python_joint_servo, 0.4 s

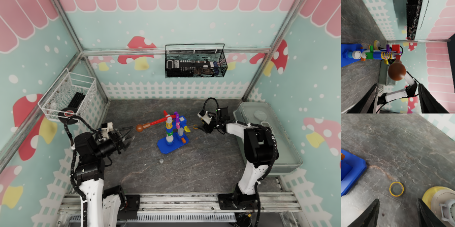R joints 6 110 64 -5 -33 -37, 449 -166 66, 47 58 -66, 81 -59 6, 56. L joints 17 38 43 -24 64 -70, 229 221 314, 67 -73 -12, 5 -12 99, 59. Camera -115 47 883, 63 -1 -78, -1 -100 0
right.servo_j([0.108, 1.920, 1.123, -0.094, -0.567, -0.643])
right.gripper.move(0.056)
left.servo_j([0.297, 0.659, 0.747, -0.414, 1.126, -1.225])
left.gripper.move(0.059)

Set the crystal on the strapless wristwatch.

right.servo_j([0.120, 1.970, 1.159, -0.145, -0.542, -0.612])
right.gripper.move(0.057)
left.servo_j([0.297, 0.659, 0.747, -0.414, 1.124, -1.225])
left.gripper.move(0.060)
